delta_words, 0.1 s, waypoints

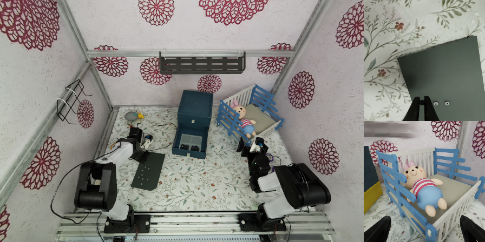R 368 739 478, 14 4 99, 99 1 -14, 94. L -212 832 423, 8 97 25, 90 4 -44, 6. Camera 882, 0 77 64, 100 0 0

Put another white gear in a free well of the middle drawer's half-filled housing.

R right 0 tipaway 0 L right 48 up 68 away 46 tipaway 5 cw 13 close 6
